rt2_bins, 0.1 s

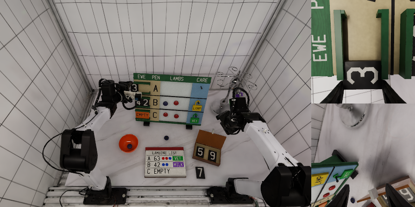R 315 -301 174, 49 0 -87, -75 -50 -43, 59. L 501 201 267, 84 -45 -30, -32 3 -95, 59. Camera -142 57 885, 65 0 -76, 0 -100 -1

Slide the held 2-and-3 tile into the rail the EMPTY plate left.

0 128 128 128 128 128 128 93 128 128 128 128 128 128 124
